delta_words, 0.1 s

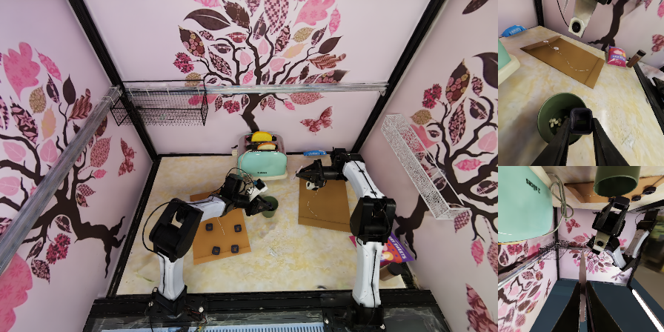R 205 674 536, -99 11 6, -5 7 -100, 9. L 69 799 462, 90 43 10, 23 -27 -93, 30. Camera 907, 0 76 65, 100 0 0

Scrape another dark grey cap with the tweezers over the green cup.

R right 3 down 19 near 3 tipnear 5 tipright 3 close 9 L right 3 up 22 away 15 tipaway 2 ccw 8 tipright 2 close 11
